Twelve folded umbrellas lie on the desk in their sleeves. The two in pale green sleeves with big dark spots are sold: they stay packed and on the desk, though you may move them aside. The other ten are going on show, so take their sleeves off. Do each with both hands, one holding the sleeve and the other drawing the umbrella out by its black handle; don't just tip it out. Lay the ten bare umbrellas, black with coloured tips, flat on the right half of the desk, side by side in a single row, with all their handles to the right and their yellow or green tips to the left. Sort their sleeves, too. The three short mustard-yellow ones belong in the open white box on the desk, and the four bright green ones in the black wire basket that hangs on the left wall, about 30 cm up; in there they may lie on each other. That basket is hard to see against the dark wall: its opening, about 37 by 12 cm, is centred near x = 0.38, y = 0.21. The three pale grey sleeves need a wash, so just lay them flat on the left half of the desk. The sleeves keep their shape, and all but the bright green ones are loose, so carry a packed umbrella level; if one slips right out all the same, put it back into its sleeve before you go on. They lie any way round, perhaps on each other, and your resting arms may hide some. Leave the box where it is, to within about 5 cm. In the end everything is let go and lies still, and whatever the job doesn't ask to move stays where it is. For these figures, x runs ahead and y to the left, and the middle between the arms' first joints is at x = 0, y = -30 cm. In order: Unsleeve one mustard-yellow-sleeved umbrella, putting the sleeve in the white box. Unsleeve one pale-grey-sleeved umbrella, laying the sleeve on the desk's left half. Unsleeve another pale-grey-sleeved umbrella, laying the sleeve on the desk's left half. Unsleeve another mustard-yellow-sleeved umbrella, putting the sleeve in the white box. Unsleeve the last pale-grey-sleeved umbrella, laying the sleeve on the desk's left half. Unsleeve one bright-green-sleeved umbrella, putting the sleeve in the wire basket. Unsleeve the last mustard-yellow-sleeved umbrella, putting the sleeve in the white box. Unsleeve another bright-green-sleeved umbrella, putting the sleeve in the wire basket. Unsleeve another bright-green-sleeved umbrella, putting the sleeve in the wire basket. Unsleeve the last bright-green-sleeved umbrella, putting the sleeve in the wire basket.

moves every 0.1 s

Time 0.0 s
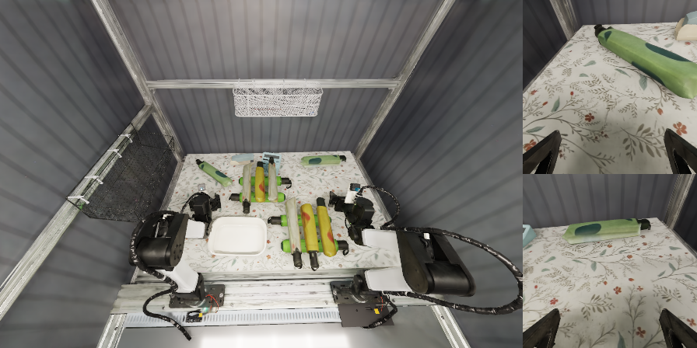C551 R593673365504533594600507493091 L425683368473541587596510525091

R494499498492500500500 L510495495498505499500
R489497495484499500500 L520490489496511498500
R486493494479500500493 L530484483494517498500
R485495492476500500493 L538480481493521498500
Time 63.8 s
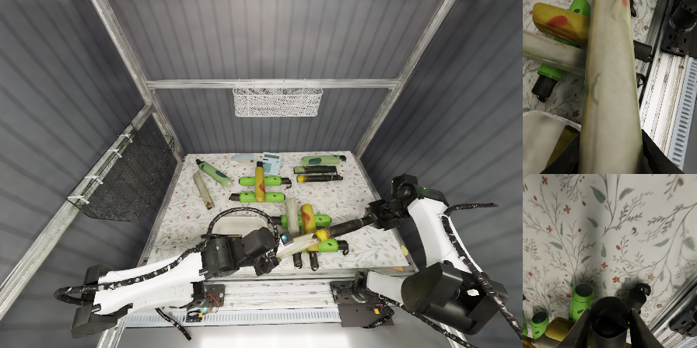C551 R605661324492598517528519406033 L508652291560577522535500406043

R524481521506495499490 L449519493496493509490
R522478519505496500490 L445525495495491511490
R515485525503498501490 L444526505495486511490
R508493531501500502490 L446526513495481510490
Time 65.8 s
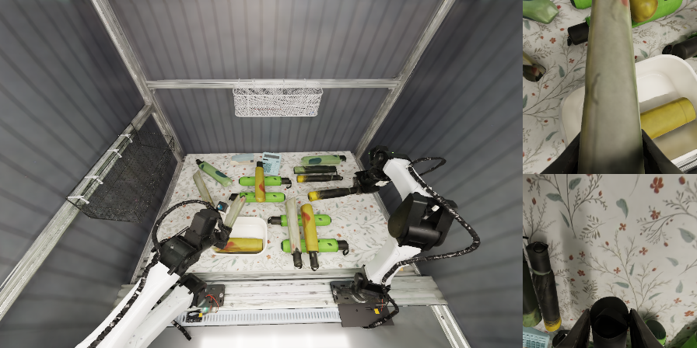C551 R609668365497599516514516402033 L459660318522578559594499466043

R496502531502505502490 L471521509493485503490
R496503531501506502490 L470521510493483502490
R497500527502505501490 L474520507493486502490
R496503528501505501490 L471520509493484502490
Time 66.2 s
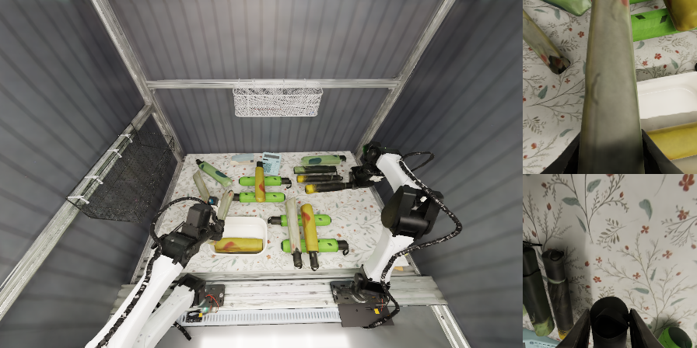C551 R608670373497599516510516402033 L452662324512579561598499481043

R495503527501505502490 L469520511493482501490
R497500525502504502490 L473519507493485501490
R496503525501504502490 L471519508493483501490
R496504525500504502490 L469518511494481501490
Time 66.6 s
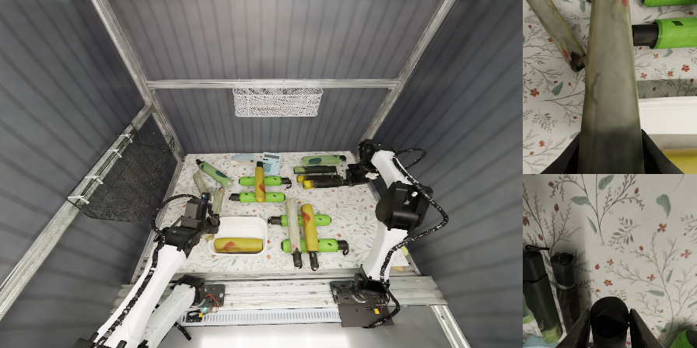C551 R607672380498599515506516401033 L444666330502580560600499498043

R496502523501504502490 L473516507495484501490
R495506521501504502490 L471515510495482501490
R495509518500504502490 L469513512496480500490
R497506517501503502490 L473512509496483500490
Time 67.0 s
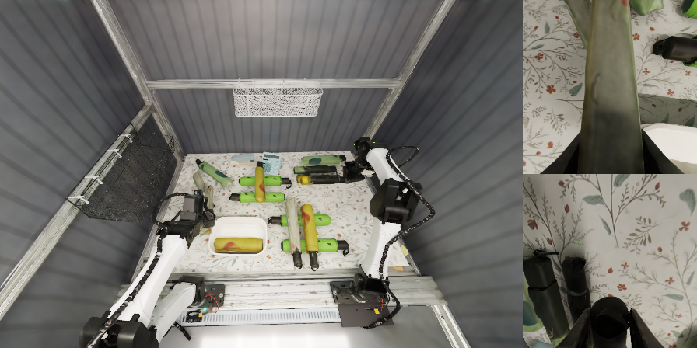C551 R606675386498599515503515401033 L435670335491581557599499517043

R497511516 L470509512496482500490
R497514514501502502490 L468505516498480500490
R498510513 L473505513497483501490
R497513514 L472512512497482501490
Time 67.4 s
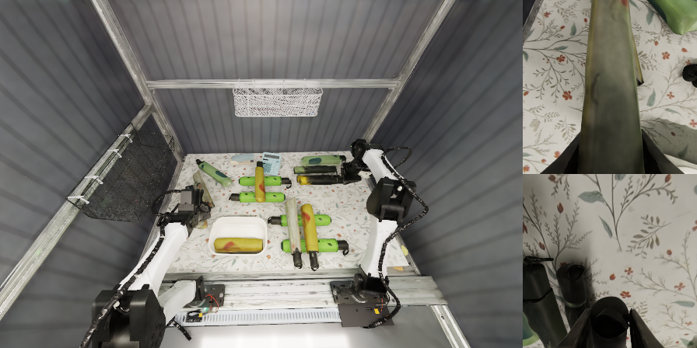C551 R606680388498599513501513401033 L427671342482581555594499533043

R498514513503501501490 L471518511497481500490
R498518511503501501490 L472528509496482500490
R498524508 L477534506496485500490
R498520507 L487526500497491500490
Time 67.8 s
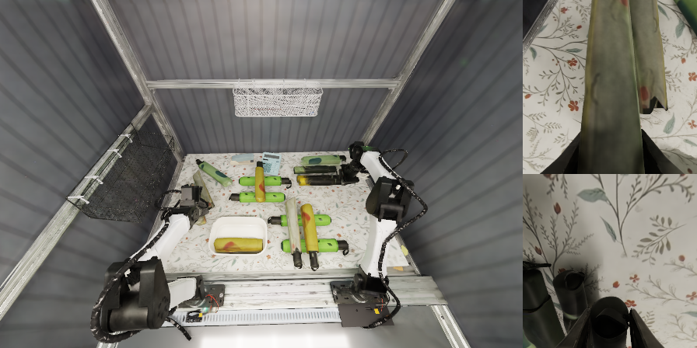C551 R606685389498599513500513401033 L421677347474581553589498546043

R498517508 L491528494497494500490
R499513509503500501490 L494531489495496501490
R498513508503499501490 L495534487494497501490
R498511507502499502490 L496530487493497501490
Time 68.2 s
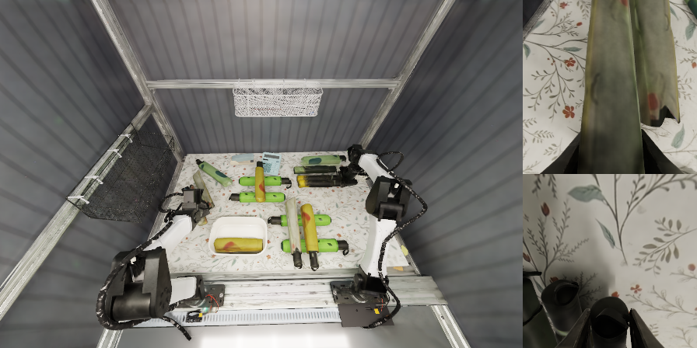C551 R606689389499599514500514401033 L420682348473580554587497549043

R498509507 L496526487493498500490
R498508507 L496523488494498500490
R498509506 L497524486493498500490
R498511505 L497526484492498500490
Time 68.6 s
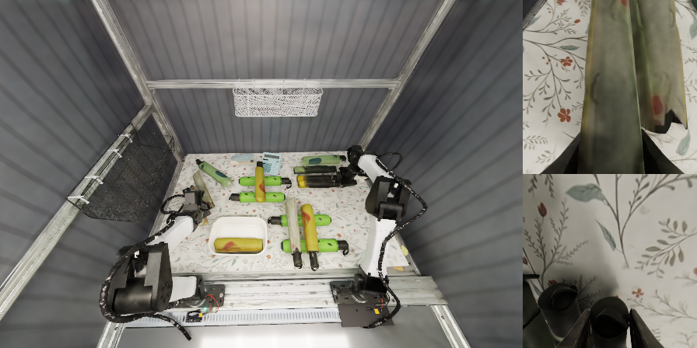C551 R606690389499599514500514401033 L420685349472579555587497549043

R498511505 L497526484491498500490
R498511505 L497526484492498500490
R498509505 L497524483492498500490
R498507504 L497521482492498500490
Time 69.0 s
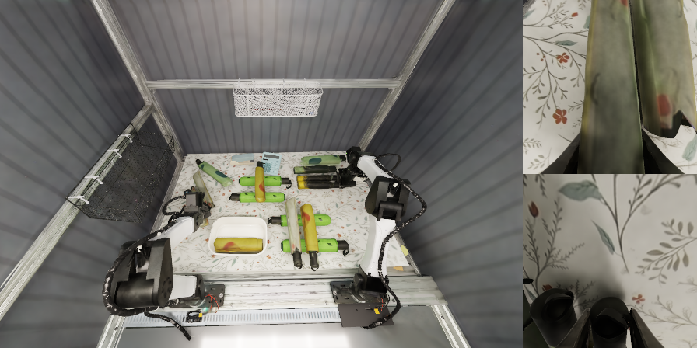C551 R606692389499599514500514401033 L420688349472579555587496549042

R498505505 L497518483492498500490
R498504505 L497517483491498500490
R498504505 L497518482491498500490
R498504505 L497518482490498500490
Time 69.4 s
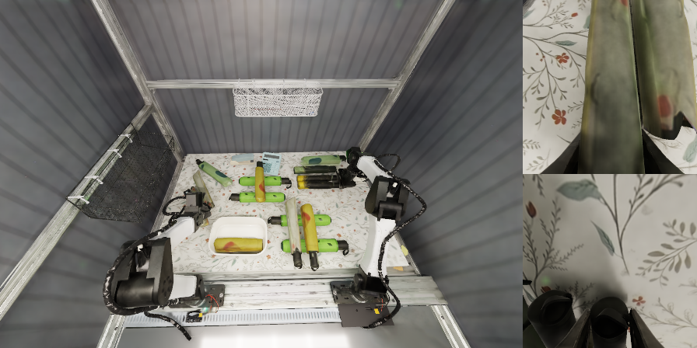C551 R606693389499599514500514401033 L420688349472579555587497549042

R499503504 L497517483491499500490
R499503504 L498512486493499500490
R499503504 L499512486493499500490
R499503504 L501511487493500500490
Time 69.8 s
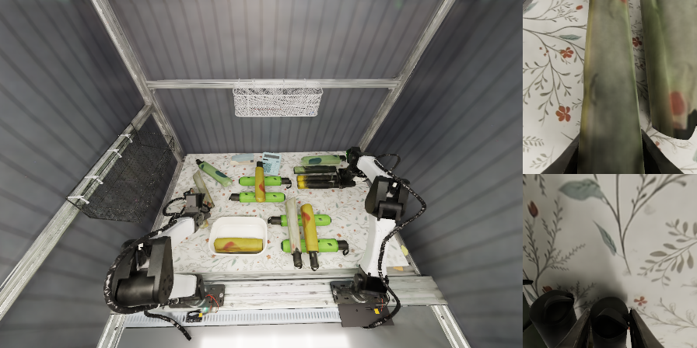C551 R606693390499599514500514401033 L419690348471580553586498551042

R499503503 L501510489494500499490
R499503502 L502508491495500499490
R499503501 L502507492496501499490
R499503501 L502507493496500499490
R499502501 L502506493496501499490
R499503501 L502506493496501499490
R499502500 L502506493496500499490
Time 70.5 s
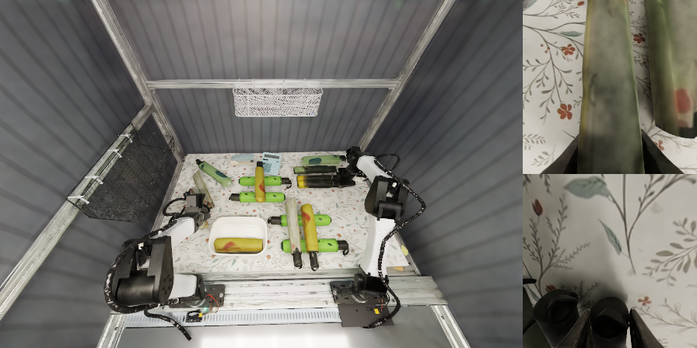C551 R606693391498599515500515401033 L418690347470580552586499551043

R500502499 L502506494497500499490
R500502499 L502505494497501499490
R500502499 L502504496
R499502499 L502502499
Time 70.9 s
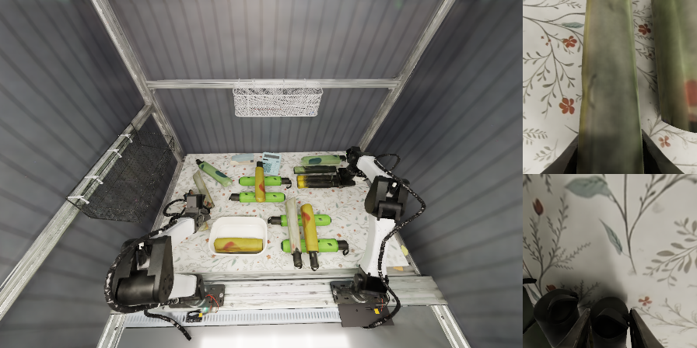C551 R606693391498599515500515401033 L418691346470582549586501551043

R499502499
R499502499
R500502499
R500502499
R500502499500500500514 L501500500500501500514
R499502499500500500511 L501500500500501500514
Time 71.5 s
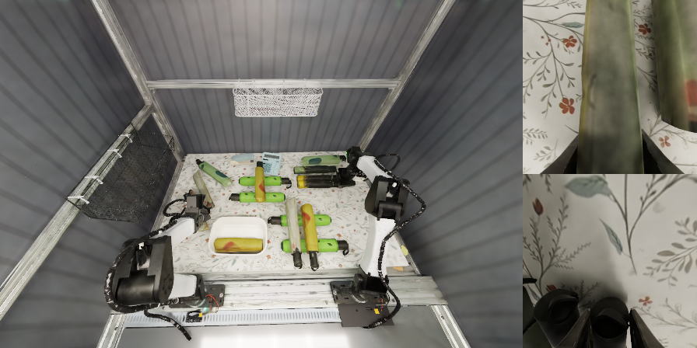C551 R605693391496599516500516401038 L419693344471584546586502551049

R500502499500500500510 L501500500500500500513
R504497496499501497500 L498489515507500501500
R505495495499501496500 L498489515507500501500
R506495495499501496500 L498489515507500501500
R506487493499501496500 L499479515507500501500
R505478492499501496500 L499470515507500501500
